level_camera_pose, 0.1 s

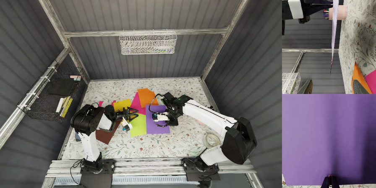R 151 701 306, -14 99 1, 2 0 100, 6. L -53 705 380, 99 4 16, -3 100 -4, 57. Camera 821, -2 79 62, 100 3 0
R538675327486599501502500600006 L487676345599504516497600496057

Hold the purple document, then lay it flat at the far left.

R538675326485599500502500600002 L494678343600501504499600498057
